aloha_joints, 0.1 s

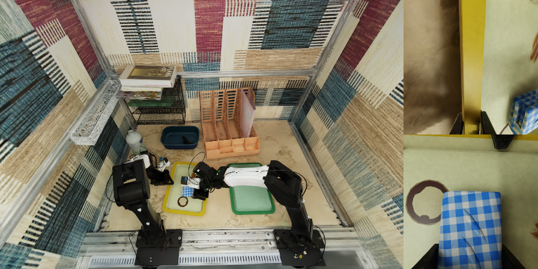R joints 62 119 80 -18 -10 -20, 208 156 32, 7 55 -83, 100 -9 2, 59. L joints 16 97 51 -50 30 23, 256 291 24, 4 -51 -86, -10 -86 50, 15. Camera -160 91 882, 66 3 -75, 1 -100 -3
[0.274, 1.685, 0.894, -0.881, 0.527, 0.400, 0.17, 1.089, 2.079, 1.392, -0.316, -0.183, -0.354, 0.64]

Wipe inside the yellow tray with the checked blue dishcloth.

[0.275, 1.686, 0.892, -0.868, 0.526, 0.395, 0.00, 1.006, 2.186, 1.510, -0.420, -0.223, -0.435, 0.20]
